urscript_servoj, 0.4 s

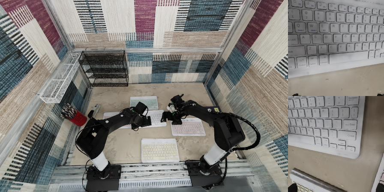R joints 24 96 64 -45 -21 27, 288 -115 79, 2 41 -91, -1 -91 -41, 93. L joints -38 96 62 -35 8 -43, 277 58 72, 17 -33 -93, 3 -94 34, 93. Camera -114 66 884, 63 -2 -78, -3 -100 0
servoj([0.4176, 1.6814, 1.1229, -0.7839, -0.3673, 0.4626]) # right
rq_move(0) # right
servoj([-0.6593, 1.6829, 1.0796, -0.6062, 0.1460, -0.7460]) # left
rq_move(0) # left

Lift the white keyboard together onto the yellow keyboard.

servoj([0.3765, 2.0299, 1.5225, -0.8991, -0.3982, 0.3488]) # right
servoj([-0.5624, 1.9114, 1.2938, -0.6110, 0.0356, -0.6482]) # left
